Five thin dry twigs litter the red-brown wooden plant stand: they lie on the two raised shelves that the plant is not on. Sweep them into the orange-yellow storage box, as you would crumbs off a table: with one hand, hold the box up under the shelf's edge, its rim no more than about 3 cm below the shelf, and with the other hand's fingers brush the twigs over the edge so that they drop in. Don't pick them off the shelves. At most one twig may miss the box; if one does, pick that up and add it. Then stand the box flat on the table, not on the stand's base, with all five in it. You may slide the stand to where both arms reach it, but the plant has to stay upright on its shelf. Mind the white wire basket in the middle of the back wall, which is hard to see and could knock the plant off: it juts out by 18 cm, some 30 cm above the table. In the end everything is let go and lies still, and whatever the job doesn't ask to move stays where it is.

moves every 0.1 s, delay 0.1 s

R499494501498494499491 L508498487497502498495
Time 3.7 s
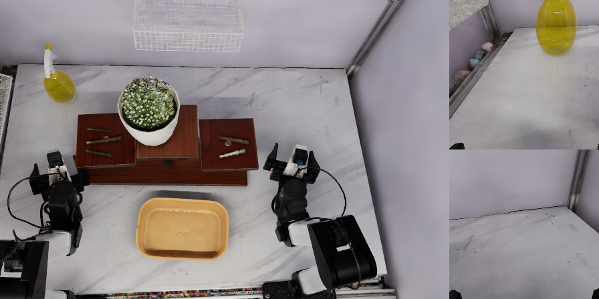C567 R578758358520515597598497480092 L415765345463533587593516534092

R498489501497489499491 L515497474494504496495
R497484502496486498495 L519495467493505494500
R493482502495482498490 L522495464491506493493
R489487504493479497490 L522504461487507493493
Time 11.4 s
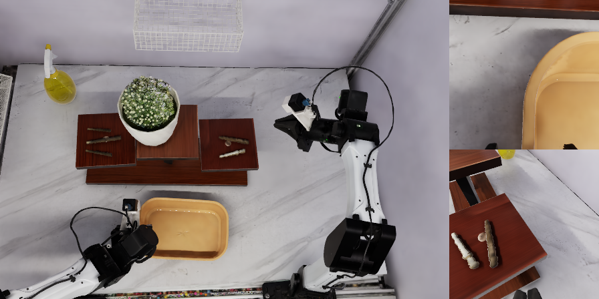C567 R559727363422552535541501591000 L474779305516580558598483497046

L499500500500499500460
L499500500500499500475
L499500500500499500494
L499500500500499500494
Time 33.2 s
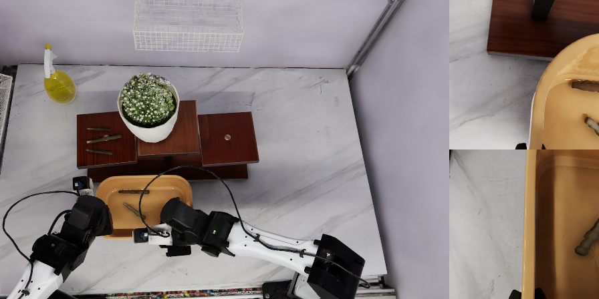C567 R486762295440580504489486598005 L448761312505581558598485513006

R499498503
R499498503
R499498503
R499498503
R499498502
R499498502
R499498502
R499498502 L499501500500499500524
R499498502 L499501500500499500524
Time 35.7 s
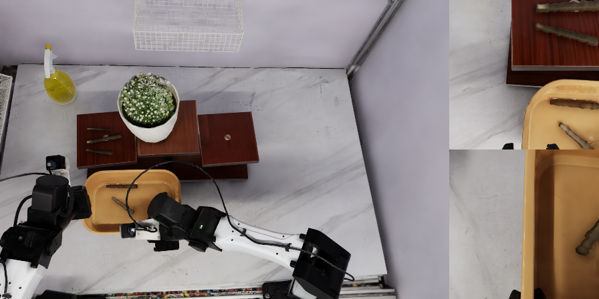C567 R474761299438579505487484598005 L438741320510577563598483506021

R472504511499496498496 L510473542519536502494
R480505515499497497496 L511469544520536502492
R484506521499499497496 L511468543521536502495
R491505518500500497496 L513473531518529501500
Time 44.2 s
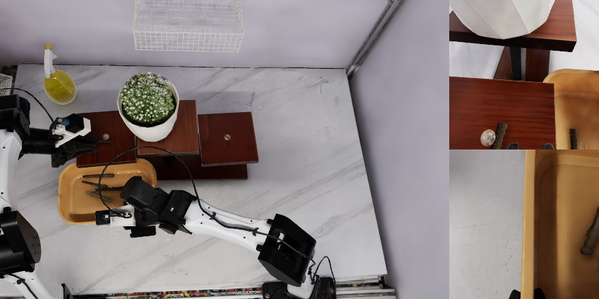C567 R463762305440580502483485597005 L448735349584552515520497402010

L506513543500503493490
L507518541499505493490
L506518529498504493500
L507524515497505494500
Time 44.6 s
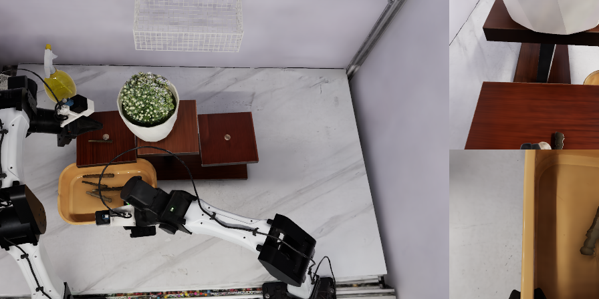C567 R463762305440580502483485597005 L449740363586550514516499401000

L507526502497506495500
L507520494498507496500
L506516488499507496500
L505510478499506496500
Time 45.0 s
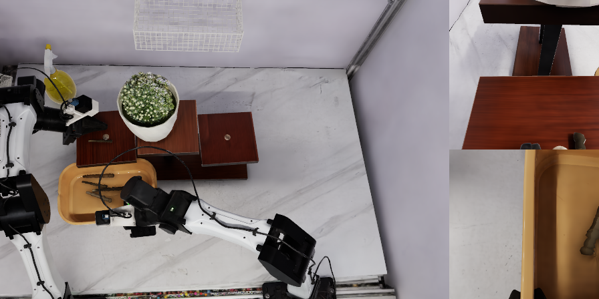C567 R463762305440580502483485597005 L450745362587549508510498401000

L505508470498506497500
L505506464498506499500
L504506463498506501500
L503507462498506501500
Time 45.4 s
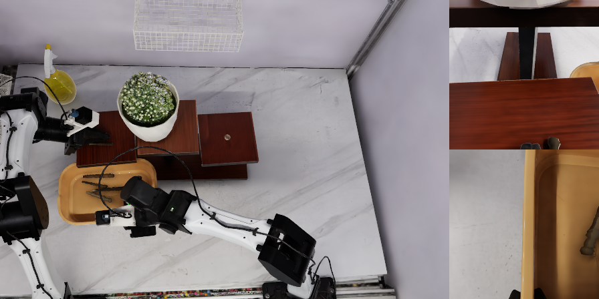C567 R463762305440580502483485597005 L452745353589544504506498400000

L503508463499506502500
L502508463499506502500
L502509463499506503500
L500503467498502504500
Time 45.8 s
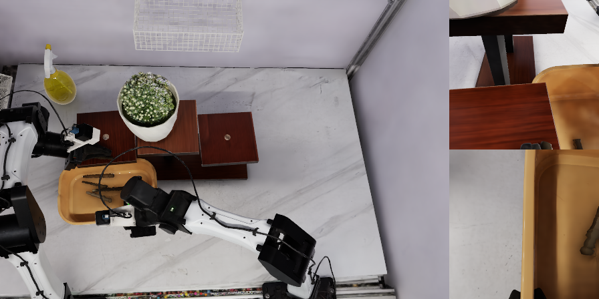C567 R463762305440580502483485597005 L455744342590543501502498400000

L498496471498498505500
L492484482499490507514
L487471493500482507514
L481465501499477508539
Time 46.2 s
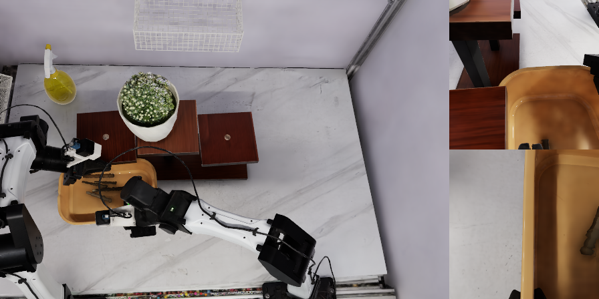C567 R463762305440580502483485597005 L455740333587548505507498400013

L474465506497474507528
L479481508495480505515
L486496507494487502500
L493506507494494501500
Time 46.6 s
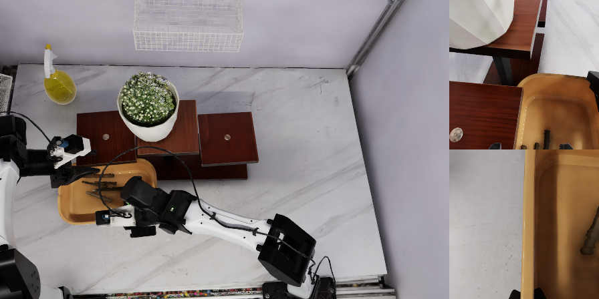C567 R463762305440580502483485597005 L450729333582553523526500404041

L495507505496496500500
L495506505497497500500
L495506504498498500500
L496505504
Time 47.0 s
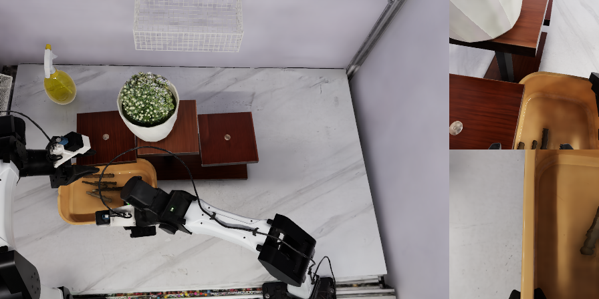C567 R463762305440580502483485597005 L449730334581554523529497404041

L497504503
L498504502
L499503501
hold
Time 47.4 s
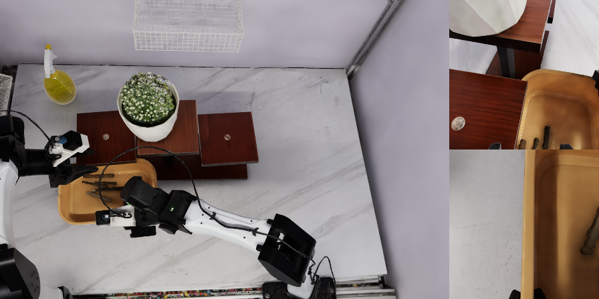C567 R463762305440580502483485597005 L448731334581554523530496405041

hold
hold
R504506489499503500496
R508512477497506500496
R511517469497509500496
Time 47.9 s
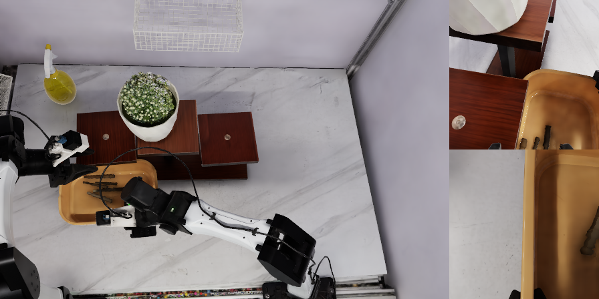C567 R465767303442581501485488598005 L448731334581554523530496405041

R508508468498511502496
R499488483502510507496
R492483498504508510496
R492489505504506509496
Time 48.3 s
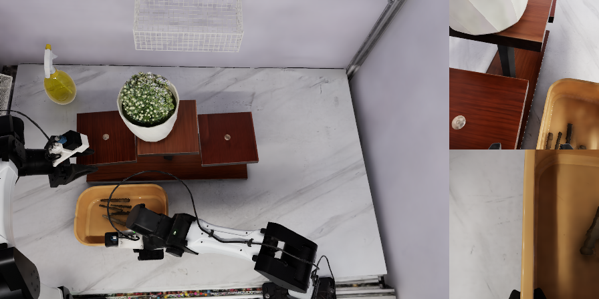C567 R470776293446584500490494599005 L448731334581554523530496405041

R494496506504504507496
R495499504504503505496
R494498504504502505496
R494496504504502504496
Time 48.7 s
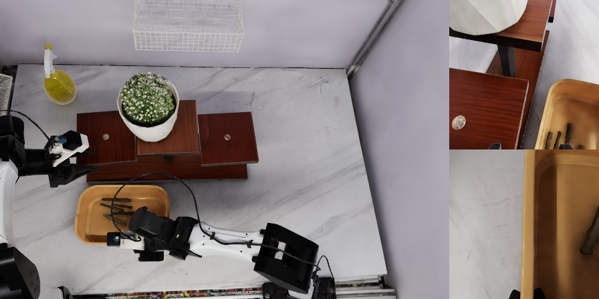C567 R470778293443582502493493600005 L448731334581554523530496405041

R495499503504501503496
R495501503504501503496
R496504502503501502496
R496507502503501502496
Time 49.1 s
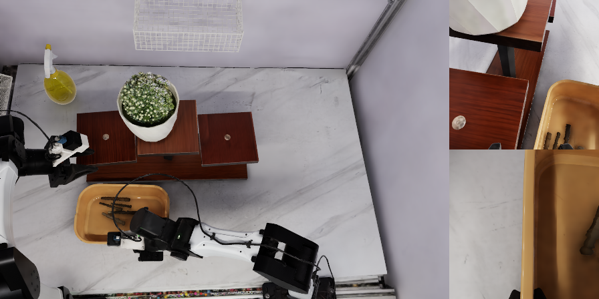C567 R469778293442581503494492600005 L448731334581554523530496405041

R496507502503501501496
R497505502503501501496
R498505500
R499505500
